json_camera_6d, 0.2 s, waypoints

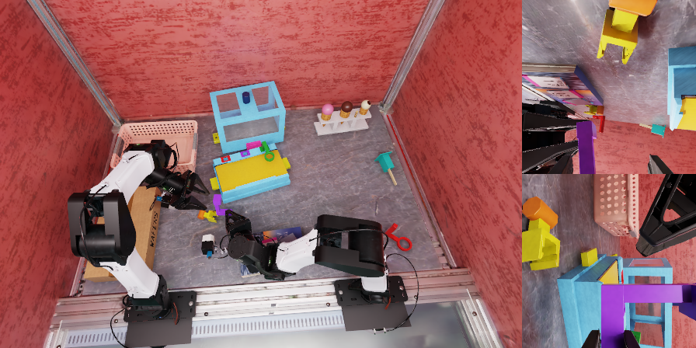R -97 126 850, -47 -59 65, -3 -73 -68, 13. L -175 79 852, 71 47 52, 4 -77 64, 48. Camera 887, -2 -53 -85
{"right": {"position": [-0.097, 0.126, 0.850], "rotation": [-0.880, 0.347, -0.326, -0.033, -0.728, -0.685], "gripper": 0.013}, "left": {"position": [-0.175, 0.079, 0.852], "rotation": [-0.703, 0.431, 0.566, 0.042, -0.769, 0.638], "gripper": 0.048}}

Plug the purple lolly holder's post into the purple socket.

{"right": {"position": [-0.097, 0.126, 0.850], "rotation": [-0.880, 0.347, -0.326, -0.033, -0.728, -0.685], "gripper": 0.000}, "left": {"position": [-0.171, 0.095, 0.841], "rotation": [-0.679, 0.516, 0.521, 0.033, -0.688, 0.725], "gripper": 0.049}}
